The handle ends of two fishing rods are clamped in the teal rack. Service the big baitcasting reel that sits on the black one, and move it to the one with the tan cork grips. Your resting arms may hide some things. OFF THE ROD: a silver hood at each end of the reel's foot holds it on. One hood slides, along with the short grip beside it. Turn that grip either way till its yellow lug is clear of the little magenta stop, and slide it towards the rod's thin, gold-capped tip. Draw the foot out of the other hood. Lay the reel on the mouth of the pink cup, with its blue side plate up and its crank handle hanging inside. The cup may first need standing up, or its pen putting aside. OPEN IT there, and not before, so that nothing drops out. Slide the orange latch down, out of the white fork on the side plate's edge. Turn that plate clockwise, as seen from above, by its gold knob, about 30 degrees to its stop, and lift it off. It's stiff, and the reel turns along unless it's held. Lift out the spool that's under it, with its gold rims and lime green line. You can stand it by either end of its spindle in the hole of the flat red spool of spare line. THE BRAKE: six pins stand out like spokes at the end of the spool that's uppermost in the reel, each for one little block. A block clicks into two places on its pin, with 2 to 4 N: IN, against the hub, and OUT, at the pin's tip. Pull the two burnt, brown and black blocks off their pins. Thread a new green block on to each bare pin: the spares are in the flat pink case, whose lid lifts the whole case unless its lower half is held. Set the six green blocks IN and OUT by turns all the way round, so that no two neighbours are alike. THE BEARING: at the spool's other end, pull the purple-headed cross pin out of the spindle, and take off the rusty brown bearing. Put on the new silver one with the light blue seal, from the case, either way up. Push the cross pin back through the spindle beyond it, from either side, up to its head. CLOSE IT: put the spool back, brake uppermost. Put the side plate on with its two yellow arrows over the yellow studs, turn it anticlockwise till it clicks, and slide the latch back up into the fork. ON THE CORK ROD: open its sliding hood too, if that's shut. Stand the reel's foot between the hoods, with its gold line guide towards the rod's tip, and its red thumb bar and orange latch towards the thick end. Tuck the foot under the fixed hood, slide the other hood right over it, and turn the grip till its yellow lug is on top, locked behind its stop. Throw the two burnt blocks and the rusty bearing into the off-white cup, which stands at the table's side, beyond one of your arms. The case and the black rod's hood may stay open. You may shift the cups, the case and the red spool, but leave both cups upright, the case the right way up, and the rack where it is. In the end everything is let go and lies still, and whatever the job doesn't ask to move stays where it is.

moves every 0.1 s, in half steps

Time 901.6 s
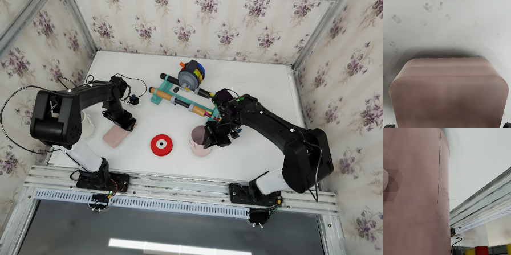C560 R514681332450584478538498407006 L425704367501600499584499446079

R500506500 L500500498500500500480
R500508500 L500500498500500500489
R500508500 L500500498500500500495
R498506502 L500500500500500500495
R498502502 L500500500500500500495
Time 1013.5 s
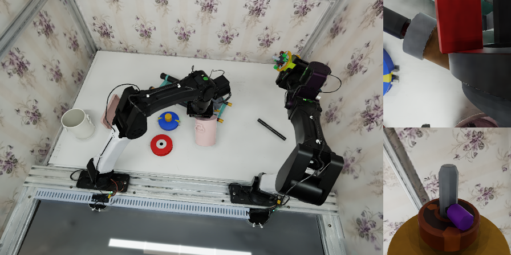C560 R592635399505520598466593483060 L508686370496598519600505498027

L502488504502504496500
L502488504504504496500
L502488504
L502488504
L500486502
L500488502
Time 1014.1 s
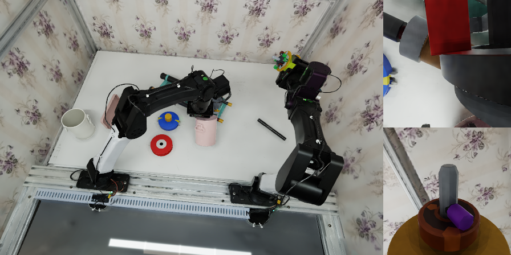C560 R592635399505520598466593483060 L509686371497598519600504496027

L498490500
L498494500
hold
hold
hold
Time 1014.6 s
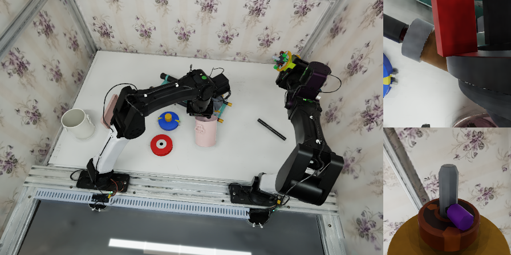C560 R592636399505520598466593483060 L509684371499598520600502496027

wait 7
L499502488
L500502478500502500500
L499500472
L505490471503504494500
L511482471505504491500
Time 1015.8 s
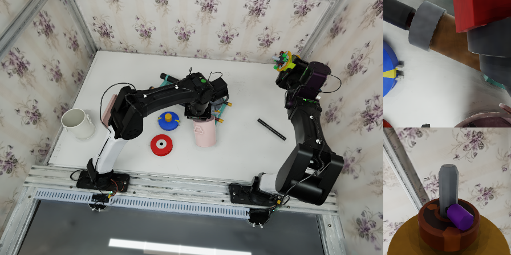C560 R592636399505520598466593483060 L506686367496598519600505495027

L513482471507504489500
L516484474507504489500
L514488475505506491500
L514490477507510491500
L514490477507514493500
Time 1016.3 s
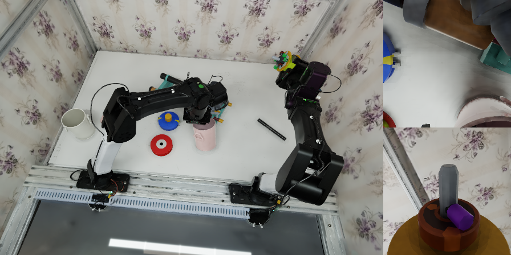C560 R592636399505520598466593483060 L506685362499598520600503491027

L514490477507518493500
L518488478509524493500
L516490478509526493500
L516488478509528493500
L518488482511532493500
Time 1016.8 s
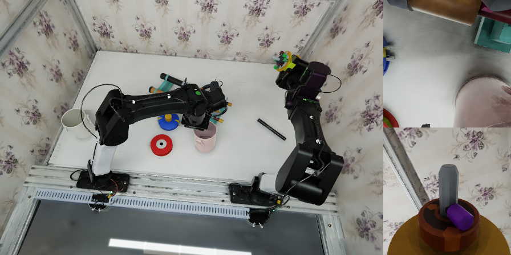C560 R592636399505520598466593483060 L506685357503597522598502478027

L519488484511538493500
L519488492511546493500
L524488498511554491500
L528488499511558489500
L532488497509562489500
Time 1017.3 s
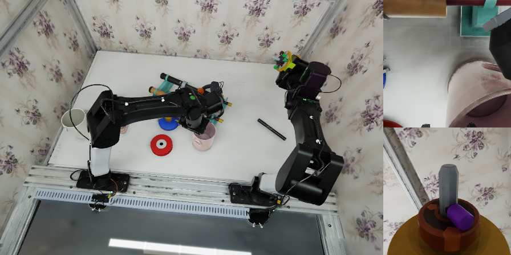C560 R592636399505520598466593483060 L506686355510596524588503453027

L534488495509564487500
L534488497507566487500
L532488497507564487500
L534486499507562487500
L530486497505546487500
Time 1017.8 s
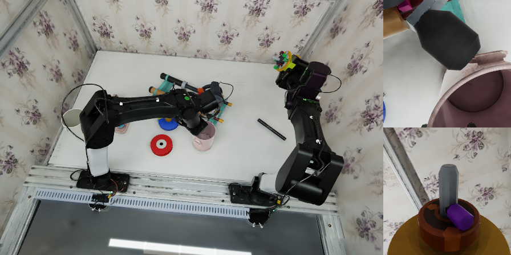C560 R592636399505520598466593483060 L507686355520596521567502426027

L528486495503530488500
L526486496503518488500
L524486496503512490500
L522486498501508490500
L522486498501508490500
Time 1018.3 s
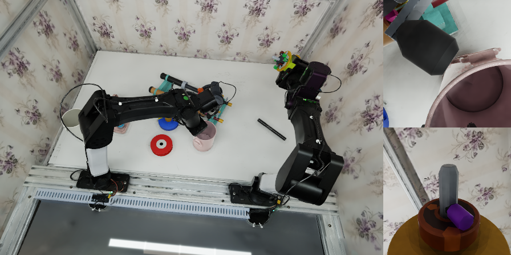C560 R592636399505520598466593483060 L508686355523595520560503420027

L520486498501506490500
L514488499501504492500
L510492499
L506498497
L502502498
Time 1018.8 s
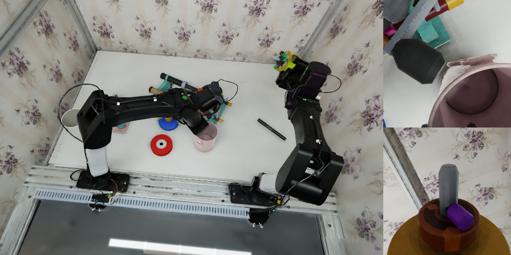C560 R592636399505520598466593483060 L510684355527594520558500419027

hold
L498504500
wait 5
L494498503
L488492505
L486474499
L483456492
L481438490
L481424490
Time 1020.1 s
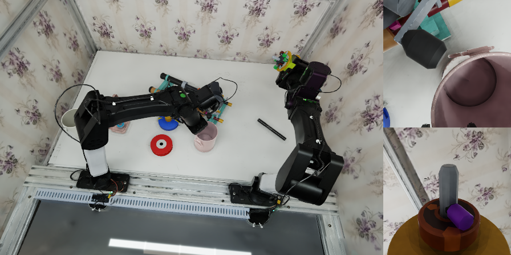C560 R592636399505520598466593483060 L509679354527594520558500419027

L484424504501504494505
L482432518501510492505
L487442555502524480514
L498444587505536469512
L511440611508550455520
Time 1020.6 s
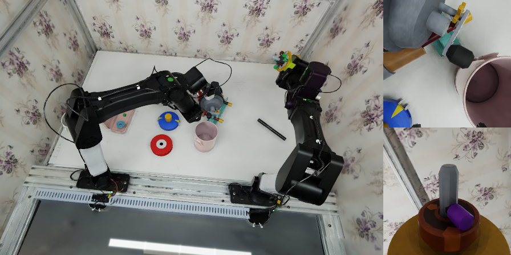C560 R592636399505520598466593483060 L505670363538591517552494415045

L530430622513560445514
L544428622514568438520
L549440618514574438513
L547458594511570445515
L541464574509564451509
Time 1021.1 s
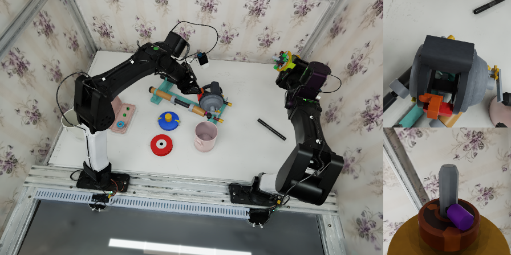C560 R592636399505520598466593483060 L508659391570571506521488403074

L545480532507550463506
L551494503502538474500
L549514483497524486500
L549520485497516490500
L537516490497510494500
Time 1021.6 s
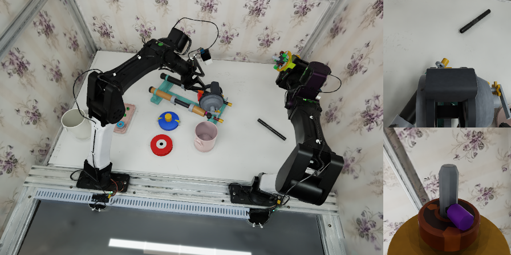C560 R592636399505520598466593483060 L515658394578563496503489401077

L526510498499508494500
L516508504497504494500
L515508505497504494500
L513508505498504496500
L512510503498504496500
